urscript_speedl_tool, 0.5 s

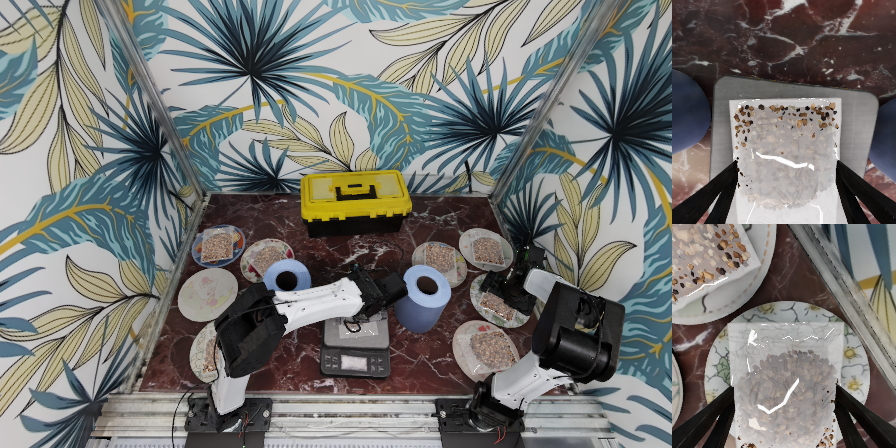R 512 860 403, 18 95 26, 81 0 -58, 93. L 63 810 335, -5 94 33, 99 1 11, 93. Camera 880, 1 78 62, 100 -1 0

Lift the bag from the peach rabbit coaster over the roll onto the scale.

speedl(in_tool([-0.048, 0.001, -0.088, -0.11, 0.00, 0.32]), a=5) # right
rq_move(0) # right
speedl(in_tool([0.038, 0.000, -0.104, 0.00, 0.00, 0.00]), a=5) # left
rq_move(0) # left
